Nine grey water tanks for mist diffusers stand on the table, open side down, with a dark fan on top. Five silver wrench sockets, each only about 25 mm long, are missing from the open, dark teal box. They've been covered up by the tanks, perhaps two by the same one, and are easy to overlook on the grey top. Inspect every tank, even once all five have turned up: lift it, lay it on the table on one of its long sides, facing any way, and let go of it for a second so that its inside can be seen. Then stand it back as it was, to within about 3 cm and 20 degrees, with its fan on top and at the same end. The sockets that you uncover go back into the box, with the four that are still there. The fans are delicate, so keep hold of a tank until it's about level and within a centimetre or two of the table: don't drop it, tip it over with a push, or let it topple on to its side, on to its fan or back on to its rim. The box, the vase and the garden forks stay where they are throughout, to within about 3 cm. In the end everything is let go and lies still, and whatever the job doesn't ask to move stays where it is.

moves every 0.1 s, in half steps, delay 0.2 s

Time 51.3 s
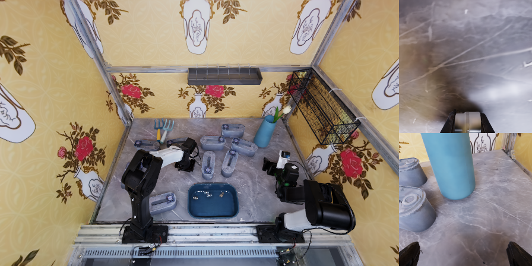C550 R600701371507536593599511488092 L481721366506598516597499475023

L490490481492502505490
L485470471489504507490
L507436445487522507490
L532404422487538507490
L565368409494560503490
L585346405500574496490
L589350405503582494490
L586364401501584494490
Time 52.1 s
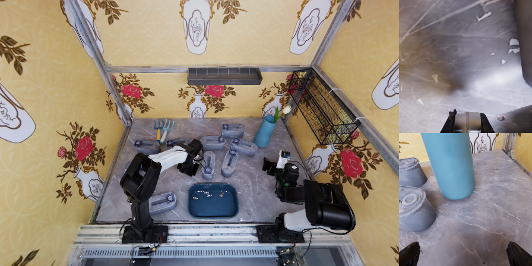C550 R600701371507536593599511488092 L489708353504599509587501450023

L592404400503586494490
L601434401505586491490
L605486401507586489490
L609522403507586485490
L605562407505580487490
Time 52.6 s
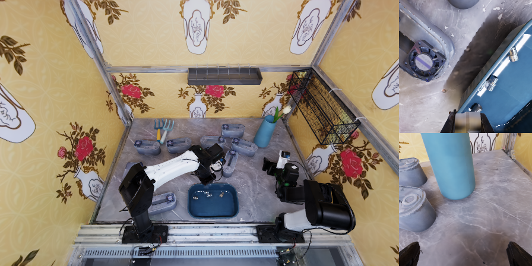C550 R600701371507536593599511488092 L510694333512599506545500411023

L599592406503574492490
L583590421501558494490
L572572436501544492490
L549548467501524490490
L531536489501510490490
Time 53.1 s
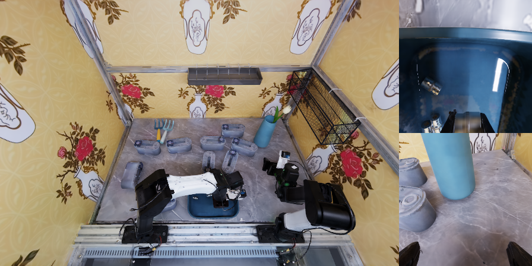C550 R600701371507536593599511488092 L526712312513599499499499400023

L512526499499502494490
L504518500498502498490
L504506500
L504498500
L504494498
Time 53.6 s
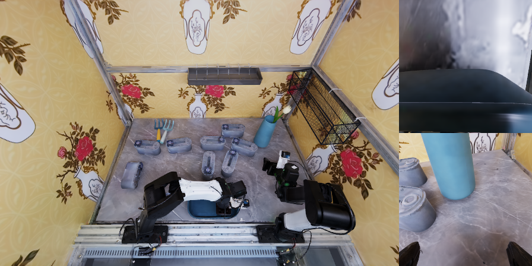C550 R600701371507536593599511488092 L528720311514599498495499400023

L502496498
L502496498
L502494498
L500494498
L500496500
L500496500
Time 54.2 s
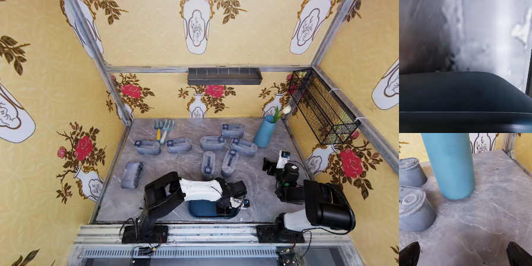C550 R600701371507536593599511488092 L529720311514599498494498400023

L500496502
L500496502
L500496502
L500496502
L500496502
L500496502
L500496502
L500496502
L500496502
L500496502
L500496502
hold
hold
L502496500
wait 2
L500496500502500498516
L500496500502500498516
L500496500502500498515
hold
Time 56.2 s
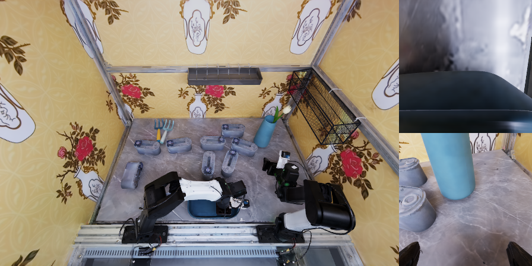C550 R600701371507536593599511488092 L529719311515599497494498400037

L498504500
L498506500
L500504500
L490480501500498504500
L478458500501498510500
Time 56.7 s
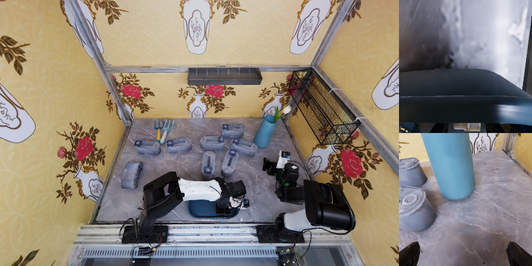C550 R600701371507536593599511488092 L528719310515599497494498400038

L449424513509490513500
L429398531518484514500
L397380557534476519500
L371376575547468523500
L350398588559460528500
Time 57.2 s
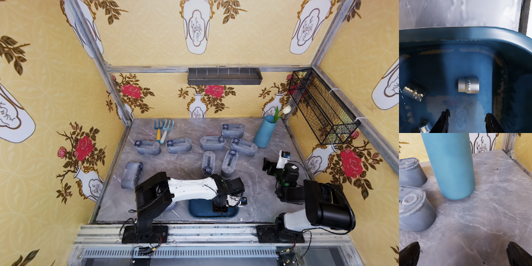C550 R600701371507536593599511488092 L518703314511599508500508400038

L337420595566456532500
L325454600572450535500
L319474603574448537500
L323482600578446538500
L331478597580446536500
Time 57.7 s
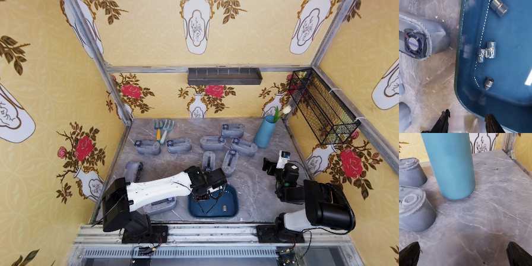C550 R600701371507536593599511488092 L488691330489589545521547414038

L342472592582446532500
L346470586582444532500
L349468578578442532500
L352466571574438535500
L354468567570436535500
